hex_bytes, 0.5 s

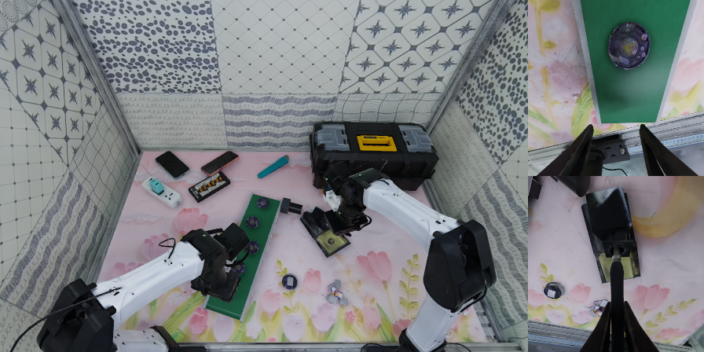R 222 773 428, -1 100 7, 95 -1 32, 14. L -118 802 265, -1 100 0, 94 1 -34, 58. Camera 887, 0 77 64, 100 0 0

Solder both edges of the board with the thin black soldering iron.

88181283D81A7D57ECFFF800800800800800800588
